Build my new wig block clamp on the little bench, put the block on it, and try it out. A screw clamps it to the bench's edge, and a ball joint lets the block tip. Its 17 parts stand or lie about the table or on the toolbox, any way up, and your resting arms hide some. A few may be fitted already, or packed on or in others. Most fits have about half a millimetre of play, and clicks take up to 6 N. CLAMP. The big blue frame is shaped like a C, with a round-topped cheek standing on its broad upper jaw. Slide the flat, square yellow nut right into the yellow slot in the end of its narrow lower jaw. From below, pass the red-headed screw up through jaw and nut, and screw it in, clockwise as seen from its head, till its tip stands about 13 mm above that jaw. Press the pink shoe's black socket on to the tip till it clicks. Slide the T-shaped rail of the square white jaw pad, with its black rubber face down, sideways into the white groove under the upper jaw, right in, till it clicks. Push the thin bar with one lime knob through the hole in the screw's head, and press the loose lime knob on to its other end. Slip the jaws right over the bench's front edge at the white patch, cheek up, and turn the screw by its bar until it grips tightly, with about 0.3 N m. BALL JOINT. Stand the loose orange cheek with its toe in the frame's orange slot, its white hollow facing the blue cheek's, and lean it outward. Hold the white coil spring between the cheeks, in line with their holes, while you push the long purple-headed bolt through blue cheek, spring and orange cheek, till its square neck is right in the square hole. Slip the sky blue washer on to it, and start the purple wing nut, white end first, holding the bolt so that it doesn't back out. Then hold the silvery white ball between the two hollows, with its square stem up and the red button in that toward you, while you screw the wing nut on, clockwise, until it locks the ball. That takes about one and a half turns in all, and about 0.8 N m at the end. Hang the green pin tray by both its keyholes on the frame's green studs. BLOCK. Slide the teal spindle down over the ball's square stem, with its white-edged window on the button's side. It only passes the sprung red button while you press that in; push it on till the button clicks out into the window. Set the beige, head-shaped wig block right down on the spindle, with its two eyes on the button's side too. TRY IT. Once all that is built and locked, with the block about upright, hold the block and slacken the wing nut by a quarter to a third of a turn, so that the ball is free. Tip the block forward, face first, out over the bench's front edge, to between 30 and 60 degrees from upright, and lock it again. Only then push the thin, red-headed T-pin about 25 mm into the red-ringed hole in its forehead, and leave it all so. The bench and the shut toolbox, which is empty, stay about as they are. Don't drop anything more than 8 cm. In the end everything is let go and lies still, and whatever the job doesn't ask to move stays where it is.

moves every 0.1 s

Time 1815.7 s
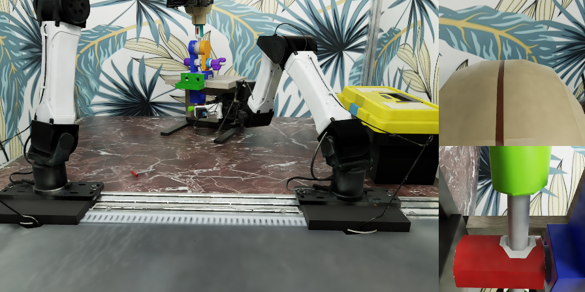C519 R488566550433503574499400503017 L485484542543519588590499456090

R495500501501490501490
R496500502501490501490
R497499501501493501490
R498499500501496502490
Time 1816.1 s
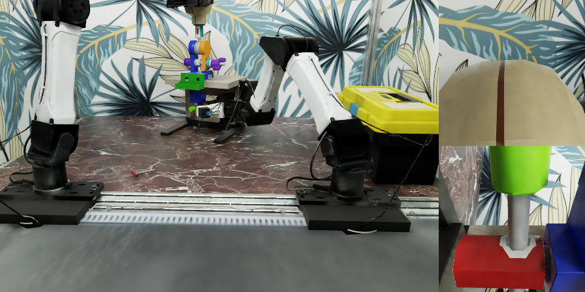C519 R488566550426503568498400503017 L485484542543519588590499456090

hold
hold
hold
R497500499501495502490
R494501497500491501490
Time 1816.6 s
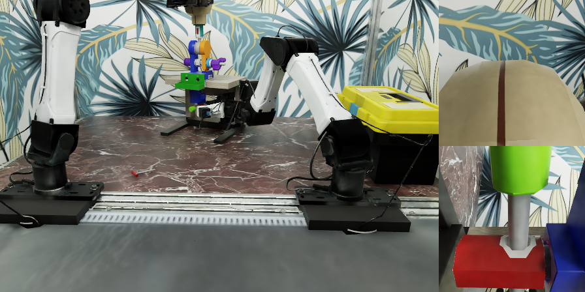C519 R487566550425503566499400503017 L485484542543519588590499456090

R494501497500489501490
R494501497500489501490
R495501498500490501490
R495501499500490501490
